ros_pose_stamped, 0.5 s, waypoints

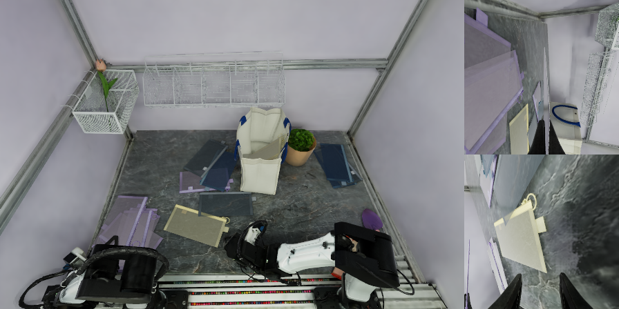R 178 72 46, 56 50 -67, -41 -53 -74, 41. L 166 445 122, 97 -4 -25, 25 -8 97, 2. Camera -109 70 900, 63 -2 -78, -2 -100 0
right_pose: {position: {x: 0.1777, y: 0.0723, z: 0.0460}, orientation: {x: -0.854, y: 0.321, z: -0.191, w: 0.362}}
right_gripper: {position: 0.0412}
left_pose: {position: {x: 0.1664, y: 0.4445, z: 0.1222}, orientation: {x: 0.589, y: 0.529, z: 0.437, w: 0.427}}
left_gripper: {position: 0.0022}

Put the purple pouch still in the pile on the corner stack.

right_pose: {position: {x: 0.1811, y: 0.0922, z: 0.0500}, orientation: {x: -0.800, y: 0.365, z: -0.201, w: 0.432}}
right_gripper: {position: 0.0417}
left_pose: {position: {x: 0.1413, y: 0.4395, z: 0.1135}, orientation: {x: 0.584, y: 0.577, z: 0.404, w: 0.404}}
left_gripper: {position: 0.0000}
